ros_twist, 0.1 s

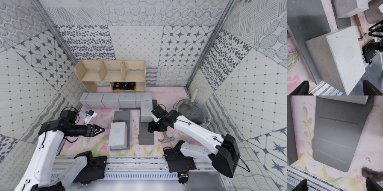R 151 -141 118, 4 34 -94, 9 -94 -34, 75. L 153 209 207, 17 -72 -67, -33 -69 65, 70. Camera -75 -44 804, 63 -6 -78, -10 -100 0

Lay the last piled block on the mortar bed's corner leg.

right_twist: {linear: {x: -0.005, y: 0.142, z: 0.046}, angular: {x: 0.39, y: 0.10, z: -0.03}}
right_gripper: {position: 0.076}
left_twist: {linear: {x: 0.000, y: 0.000, z: 0.000}, angular: {x: 0.00, y: 0.00, z: 0.00}}
left_gripper: {position: 0.070}
